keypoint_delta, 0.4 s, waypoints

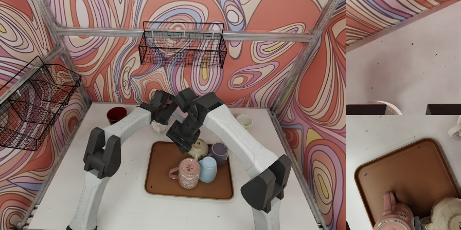R 47 593 394, -38 92 12, 45 7 89, 45. L -43 710 633, 29 71 64, 87 9 -49, 7. Camera 790, 0 72 69, 100 1 0

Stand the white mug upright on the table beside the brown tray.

R500500500498500496502500504 L500499498493503499506505492
